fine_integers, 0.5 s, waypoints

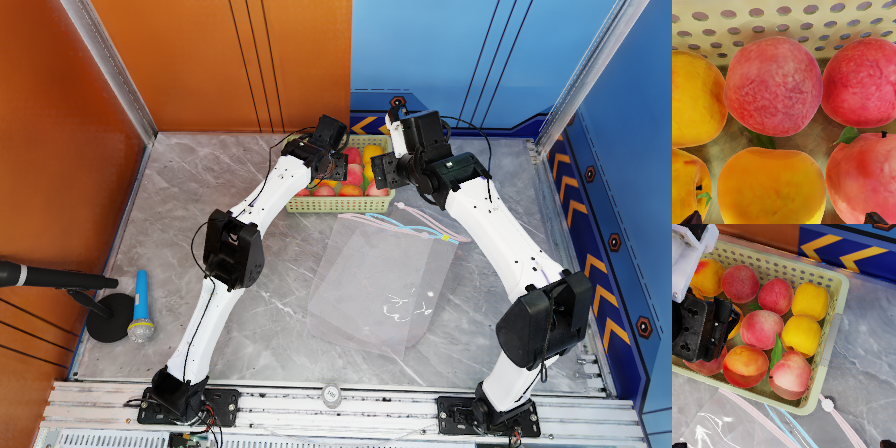R 454 -109 257, 67 24 -70, 35 -94 1, 84. L 570 44 89, 57 -7 -82, -7 -100 4, 71. Camera -99 -11 933, 51 3 -86, 3 -100 -1
45357,-10874,25675,-27410,-4993,-11472,8413,56980,4367,8937,29437,-802,9193,7128

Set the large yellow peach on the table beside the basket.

45355,-10876,25675,-27412,-4974,-11493,8368,58098,4502,5691,29623,-1108,8776,7052
